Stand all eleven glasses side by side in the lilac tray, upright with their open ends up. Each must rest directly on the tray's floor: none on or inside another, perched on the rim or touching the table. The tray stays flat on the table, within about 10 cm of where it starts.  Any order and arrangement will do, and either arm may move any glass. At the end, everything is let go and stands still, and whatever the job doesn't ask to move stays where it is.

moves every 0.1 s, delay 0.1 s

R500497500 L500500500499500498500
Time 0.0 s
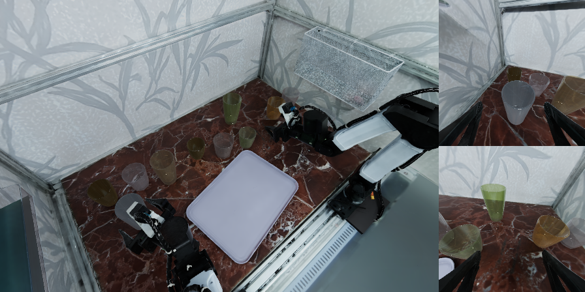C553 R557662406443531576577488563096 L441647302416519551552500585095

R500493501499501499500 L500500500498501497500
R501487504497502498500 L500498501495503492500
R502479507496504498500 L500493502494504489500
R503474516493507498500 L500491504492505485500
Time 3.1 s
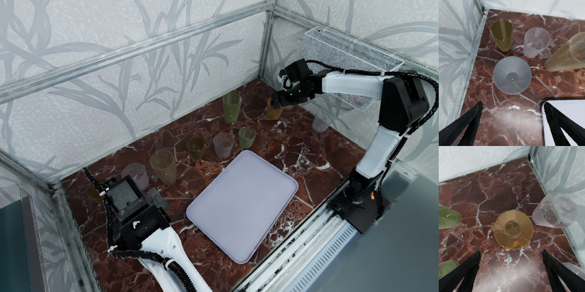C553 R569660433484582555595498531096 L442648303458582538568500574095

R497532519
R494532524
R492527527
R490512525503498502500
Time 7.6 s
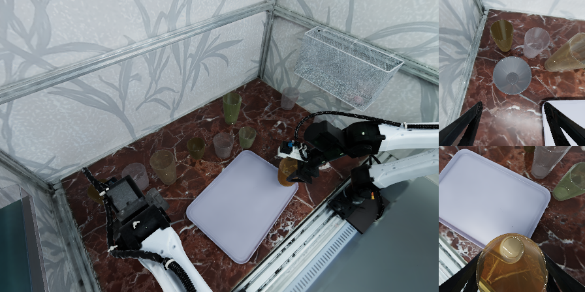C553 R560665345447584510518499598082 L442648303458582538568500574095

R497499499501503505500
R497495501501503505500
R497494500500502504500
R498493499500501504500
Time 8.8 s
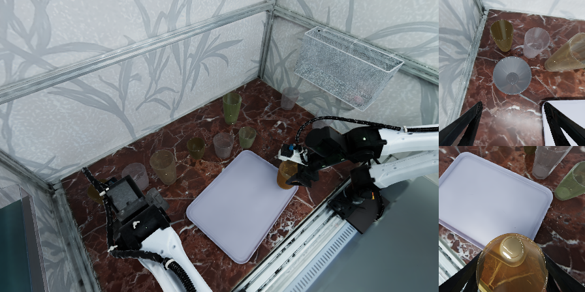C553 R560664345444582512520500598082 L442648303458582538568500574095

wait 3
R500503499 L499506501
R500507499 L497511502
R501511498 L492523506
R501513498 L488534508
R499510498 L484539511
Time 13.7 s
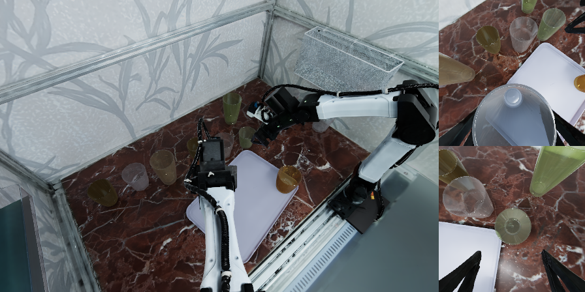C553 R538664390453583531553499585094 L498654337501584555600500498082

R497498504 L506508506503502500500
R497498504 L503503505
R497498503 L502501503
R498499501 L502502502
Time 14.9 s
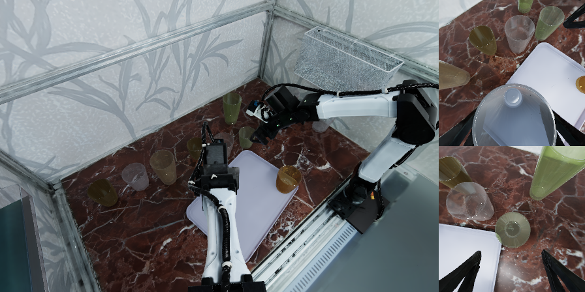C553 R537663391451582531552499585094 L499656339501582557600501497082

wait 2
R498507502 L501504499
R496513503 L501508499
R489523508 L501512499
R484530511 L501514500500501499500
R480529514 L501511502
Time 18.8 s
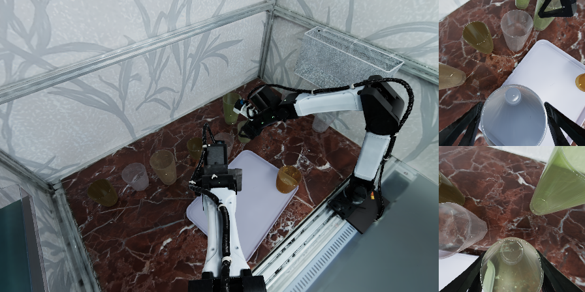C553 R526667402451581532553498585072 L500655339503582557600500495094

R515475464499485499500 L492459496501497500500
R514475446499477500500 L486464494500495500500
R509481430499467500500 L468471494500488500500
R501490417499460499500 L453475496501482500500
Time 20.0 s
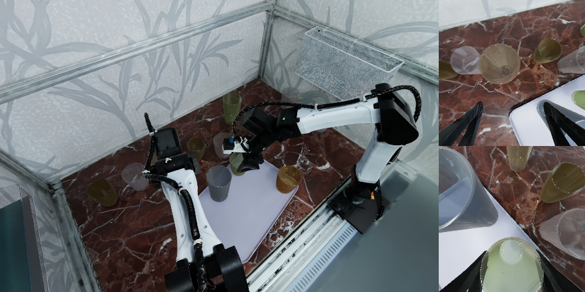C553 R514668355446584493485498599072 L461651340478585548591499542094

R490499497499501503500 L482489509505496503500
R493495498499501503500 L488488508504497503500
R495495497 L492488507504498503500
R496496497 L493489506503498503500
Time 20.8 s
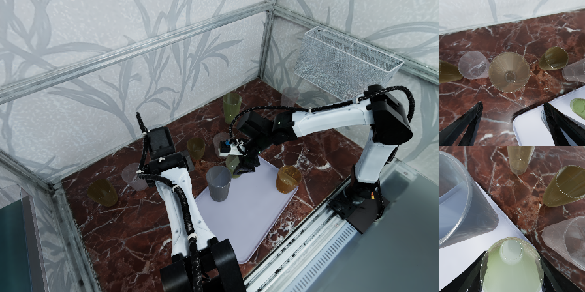C553 R512669355444582493486498599072 L458649342476583551590499544094

R499498497 L496498500
R500499498 L498501499
hold
hold
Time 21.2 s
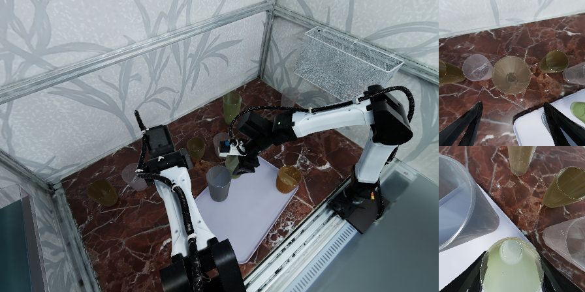C553 R512668354443582493486499599072 L457649342474582551589500545094

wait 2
R501503499 L500506502
R501507499 L499512503
R502512499500499501500 L495523509
R504518498 L492532512500499500500
R506520498 L489539516
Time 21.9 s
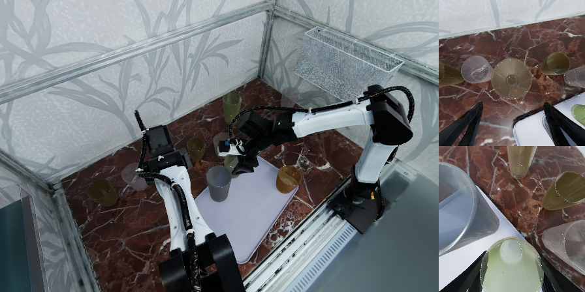C553 R511669354441581493486498599072 L455652345474582552589500546094

R505518499 L488539519
R504513499 L487529522
R504511499 L487519523
R505511499 L489505522503501502500
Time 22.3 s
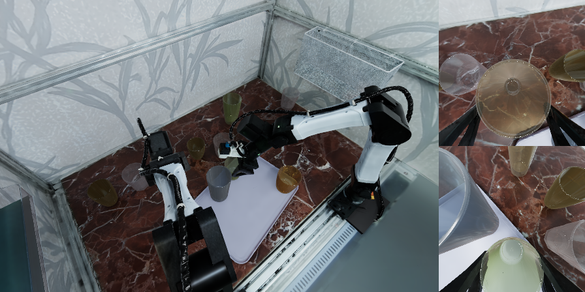C553 R511671354441580493486498599072 L452665350475584548588500547094

R506511499 L491496519504501502500
R507512499 L495495511
R507512498499500497500 L497497505
R506510499499500497514 L499500502500501500495
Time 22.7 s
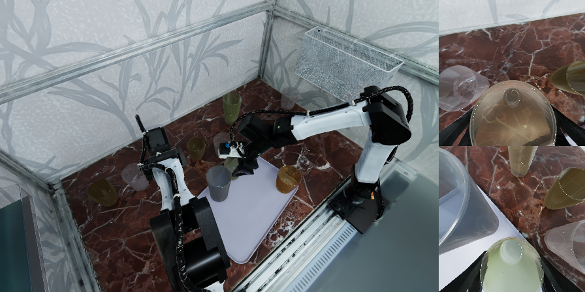C553 R511672354441581493486498599072 L450664355473582551588500547094

R503506500500500498513 L500502501499501500495
R501502500500500499508 L501502501499501500493
R501501500 L501502500499501500493
R501501500 L502502499499501500493
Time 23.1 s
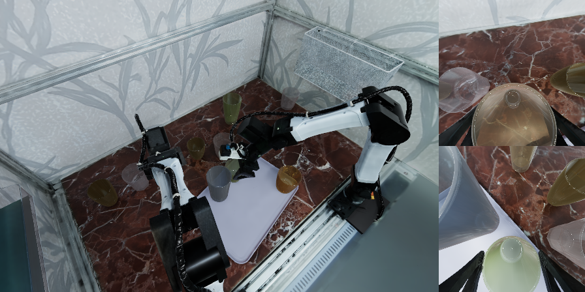C553 R512673354442581492486499599084 L449664355473582551588500547085

R501501500 L501501499499501500493
R501501500 L502502500499501500493
L501501499499501500493
L501501499499501500495
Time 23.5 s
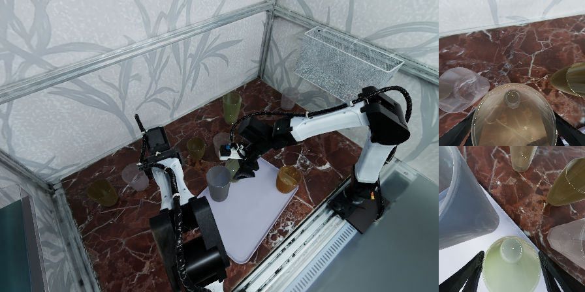C553 R512673354442581492486499599084 L449664355473582551588500547082

L501501499499501500495
L501502499500500500506
L501501499
R501493500 L501501499
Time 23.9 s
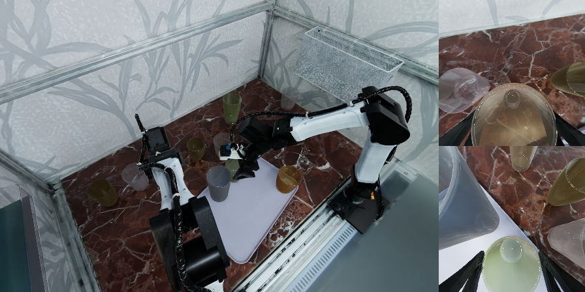C553 R512673354442581492486499599084 L449664355473582551589500546082

R501486500 L501502499
R501472501 L502494499
R498458502 L502486498
R500453503501500504500 L505475493500501499500
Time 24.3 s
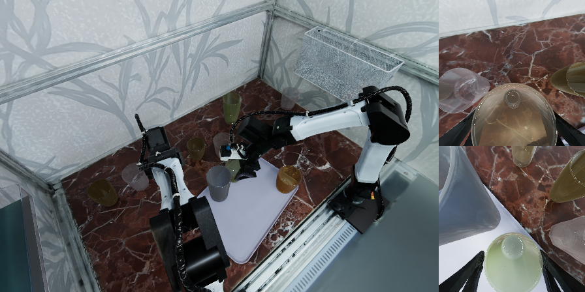C553 R513672353446583491485501599084 L449664355473582551589500546082

R504453504501500504500 L508465489
R511460509501500504500 L518457478502506500500
R513465514501499503500 L528449467504510501500
R513471525501504503511 L537450455505515502500
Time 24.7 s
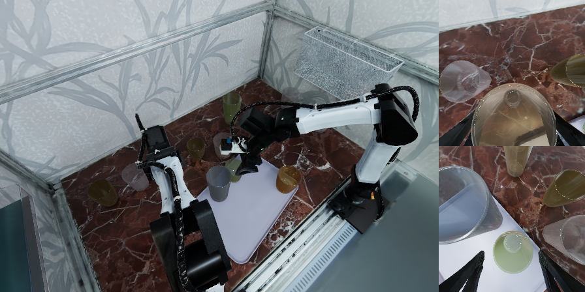C553 R515664354445583491485500599084 L453659349476585548590501544082

R509473532501509504511 L543460447505518501500
R502474536502519504506 L545474444504520501500
R496474538502527505500 L545484444502522500500
R491475540502533505500 L544490452503519500500
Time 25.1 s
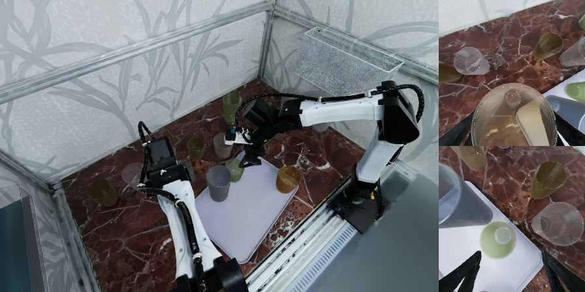C553 R517662363446584498498501600094 L466651331484584552596501528082

R490479543502537505500 L542491459503516500500
R488486545502533505500 L538497473504511499500
R487496545502527504500 L534501485504507499500
R489503537502518503500 L530509498504505499500
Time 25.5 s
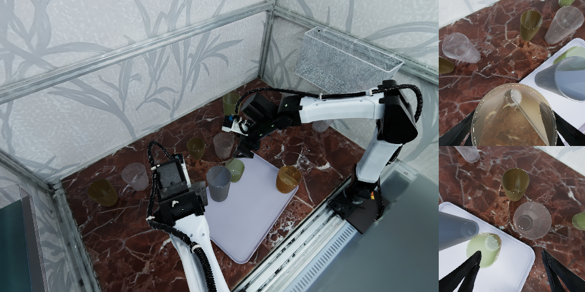C553 R515660373447583514526500596094 L476651319490584553599501516082

R490503529502512503500 L523513505504502499500
R491495519503507504500 L512509509506499500500
R491488514503505505500 L505503511507498501500
R492485512503504506500 L500497511507498501500
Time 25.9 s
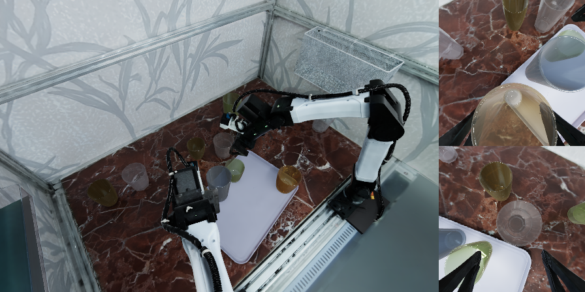C553 R514664377450585518533500594094 L483658318494585552599500512082

R493486512503504505500 L499494509507498501500
R493487511503503505500 L499493508506498501500
R494487511503503505500 L499494506505498500500
R495488510502503504500 L500494505504499500500
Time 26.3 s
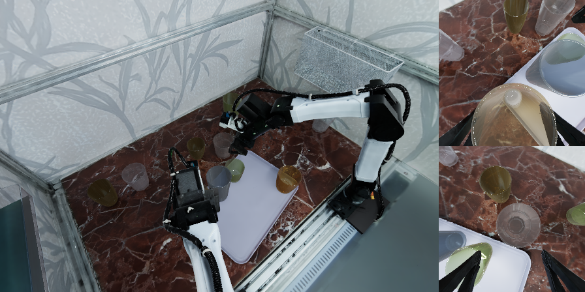C553 R513663378448583519534500594094 L483658319493584554599500513082

R497491507502502503500 L500495505504499500500
R498494503 L500495504504499500500
R499497500 L501496503503499500500
L501496502
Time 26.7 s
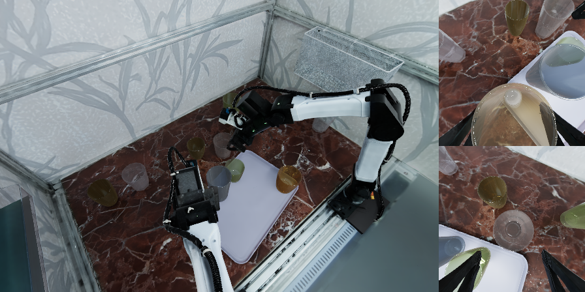C553 R512661380446582521536499593094 L483658320493583555599500514082

L501496501
L500496500
L500497499
L500498499
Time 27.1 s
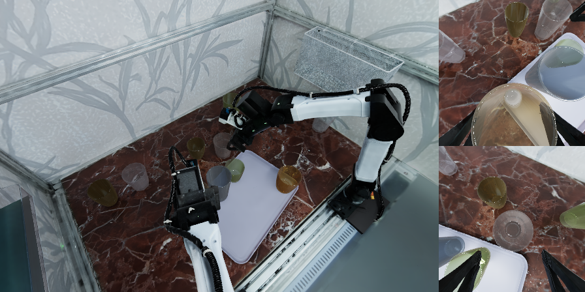C553 R512661380447582522536499593094 L483657321493582556599499514082

hold
hold
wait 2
R499505501 L500505499
R496512502 L500508500
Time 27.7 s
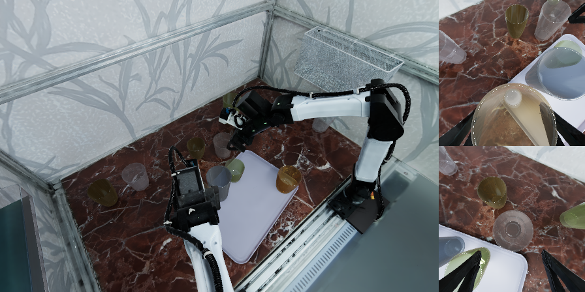C553 R512661380446582522536499593094 L483657321492582557599500514082

R489523505 L500512500
R483534508 L499513501500501501500
R478541509 L499511502
R475539510 L499508503
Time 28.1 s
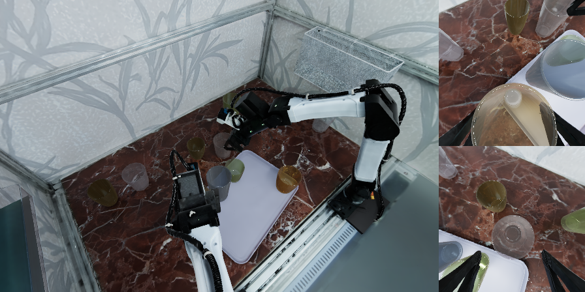C553 R508666382446581522536499593094 L483661320492583556599500514082

R476523509 L499505503
R479511508 L499503503
R487507505 L499503502
R494509503 L499503502
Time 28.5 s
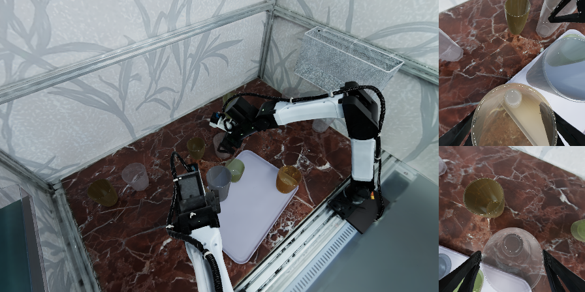C553 R502669385445580522536499593094 L483661320492582557599500514082

R498514501499501498495 L499503501
R499515500499501497495 L499504501
R499515500499501498493 L499503501
R500515501499500498493 L500502500
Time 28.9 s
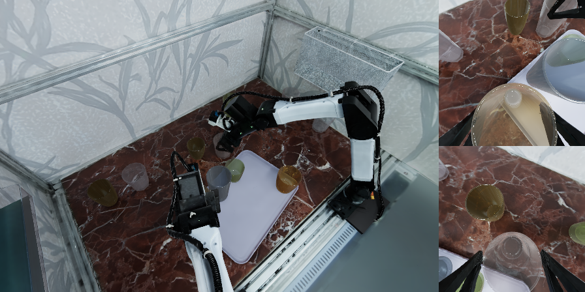C553 R502669385445580523537499593088 L483661320492582557599500514082

R500514500499500498493 L500501500
R500509500499500498493
R501507499499500498493
R502506499499500498495
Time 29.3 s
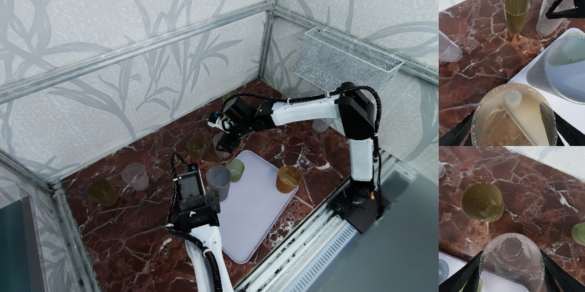C553 R501671385445580523537499593084 L483662320492582556599500513082

R503506499499500498495
R503506498499500498506 L500500500500500499514
R503506498 L500500500500500499514
R503506499 L500500500500500499510
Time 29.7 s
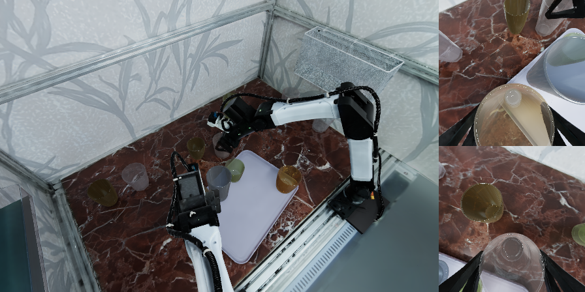C553 R501671385445580523537499593084 L483662321492582557599500513094

R503506499
R503506499
R503506499
R503506499
R503506499
R502498499 L501493499
R502490500 L501484499
R505472501 L501471499
